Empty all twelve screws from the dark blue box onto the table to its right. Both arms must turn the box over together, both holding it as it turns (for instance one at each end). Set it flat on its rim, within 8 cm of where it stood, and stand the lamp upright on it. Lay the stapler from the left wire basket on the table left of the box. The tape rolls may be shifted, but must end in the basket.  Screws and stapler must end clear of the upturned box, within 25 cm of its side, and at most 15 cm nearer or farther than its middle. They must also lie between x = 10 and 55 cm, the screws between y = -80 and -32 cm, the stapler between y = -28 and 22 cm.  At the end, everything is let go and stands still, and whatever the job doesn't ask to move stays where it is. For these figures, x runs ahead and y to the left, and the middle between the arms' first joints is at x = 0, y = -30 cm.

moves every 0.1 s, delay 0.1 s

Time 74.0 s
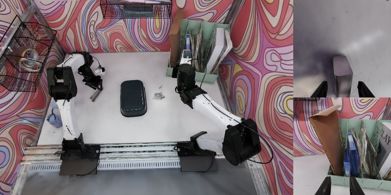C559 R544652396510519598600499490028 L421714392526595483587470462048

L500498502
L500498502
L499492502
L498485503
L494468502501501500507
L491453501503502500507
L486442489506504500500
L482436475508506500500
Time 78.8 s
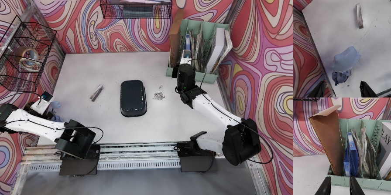C559 R544652396510519598600499490028 L385668332506575566583533455055

L499505501
L498509503
L496516508
L494519510
L493515509
L491513507
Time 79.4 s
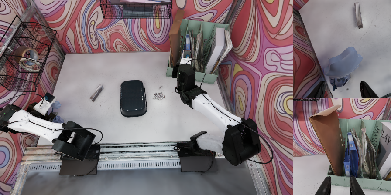C559 R544652396510519598600499490028 L385673334509575566583532454055

L490511507
L492512506
L492511505
L492509504
L493509503
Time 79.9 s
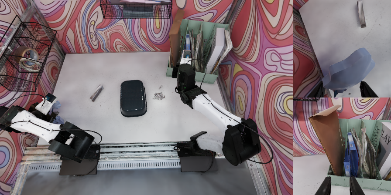C559 R544652396510519598600499490028 L383677337508574567583533454055

L494510503498499501500
L494510503
L495508502498499501500
L495506501498498501492
L496504499497498502492
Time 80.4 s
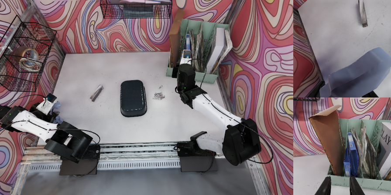C559 R544652396510519598600499490028 L382680338508573567583533454053

L497503499497498501484
L497503498497499501484
L497503498497498501484
L498502498498499501484
L498501499498499501484
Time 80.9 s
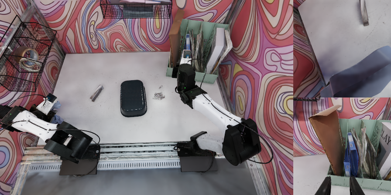C559 R544652396510519598600499490028 L382680338507574567583533454027

L499501499499499500485
L500500500500500500488
L500500500500500500491
L500500500500500500494
L500500500500500500495
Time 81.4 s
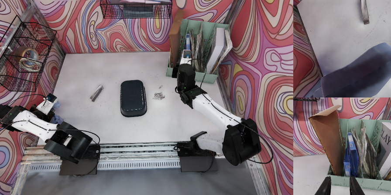C559 R544652396510519598600499490028 L381681338507575566583532455006

L500500500500500500495
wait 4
L501494501
L502489501500501500495
L513481506500506500495
L523472511501511500495
L533469515502517501495
L538471515502518500495
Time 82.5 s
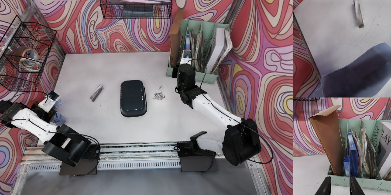C559 R544652396510519598600499490028 L386677340512576564579531447006

L533478511501515500495
L533479510501515500495
L534478511501516500495
L528479510502514501495
L530478511502515500495
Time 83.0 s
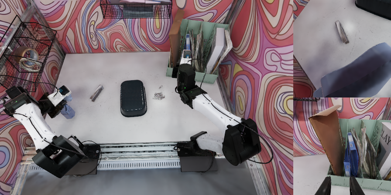C559 R544652396510519598600499490028 L401671346528576558563531429006

L532480511502516500495
L526482510502513500495
L528482511502514500495
L530482512502516500495
L525483511502513500495
